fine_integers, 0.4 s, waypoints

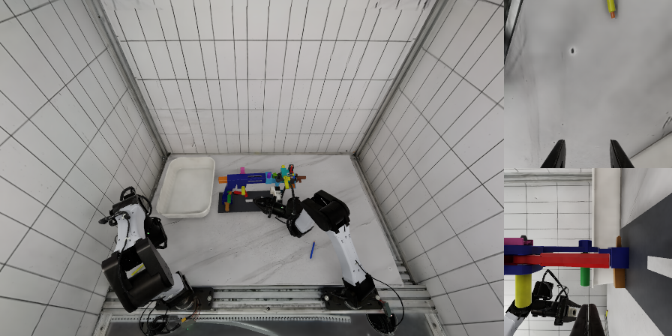R 376 43 73, 38 92 2, -1 2 -100, 0. L 172 404 111, -4 -11 -99, 83 55 -10, 31. Camera -120 61 893, 65 0 -76, 0 -100 0
37625,4272,7300,-15282,3183,-2998,17,17162,40440,11118,14739,27570,-1794,3128

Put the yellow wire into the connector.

37625,4272,7288,-15291,3205,-2999,24,12582,49384,6807,13021,32872,3000,3144
